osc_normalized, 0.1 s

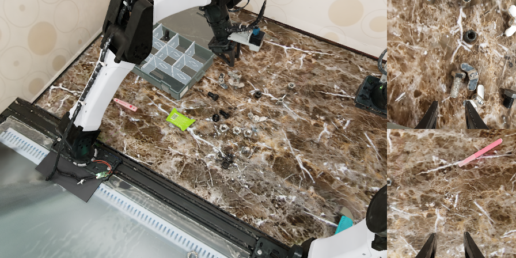R 416 -302 147, 41 0 -91, 1 -100 0, 32. L 457 68 74, 0 -45 -90, -100 1 0, 32. Camera -93 -93 696, 40 22 -89, 48 -88 0

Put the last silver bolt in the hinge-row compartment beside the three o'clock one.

[0.000, 0.000, 0.000, 0.000, 0.000, 0.000, 0.33, 0.001, 0.003, 0.000, 0.007, 0.000, -0.003, 0.29]
